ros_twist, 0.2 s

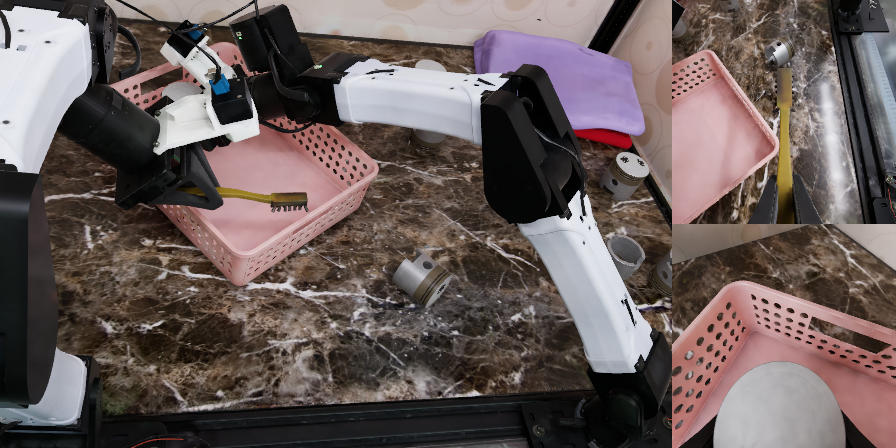R 439 190 80, 40 68 -61, 87 -50 1, 55. L 194 167 198, 0 -72 -69, -100 -1 1, 10. Camera -251 195 703, 61 -23 -76, -13 -97 19

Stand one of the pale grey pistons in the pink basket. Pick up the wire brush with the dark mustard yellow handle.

right_twist: {linear: {x: 0.069, y: 0.114, z: -0.048}, angular: {x: 0.16, y: -0.18, z: -0.04}}
right_gripper: {position: 0.014}
left_twist: {linear: {x: 0.000, y: 0.000, z: 0.000}, angular: {x: 0.00, y: 0.00, z: 0.00}}
left_gripper: {position: 0.000}
